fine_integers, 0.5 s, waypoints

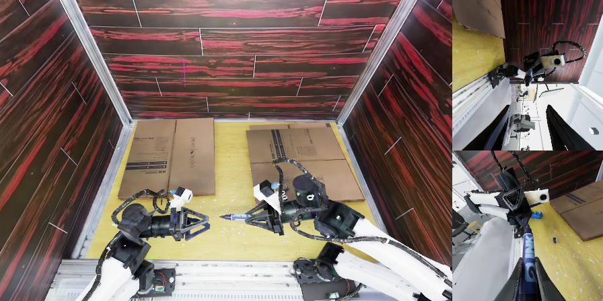R 111 -43 247, 2 94 -33, 92 -15 -35, 18. L 105 87 244, 0 -100 0, 0 0 100, 54. Camera -120 35 874, 61 -3 -79, -6 -100 -1
11079,-4256,24684,-16680,-10983,-8024,1785,10505,8654,24405,15692,18,18,5449

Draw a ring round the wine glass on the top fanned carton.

10783,-3474,24323,-14431,-14368,-10557,0,10505,8654,24405,15692,-10,48,5380
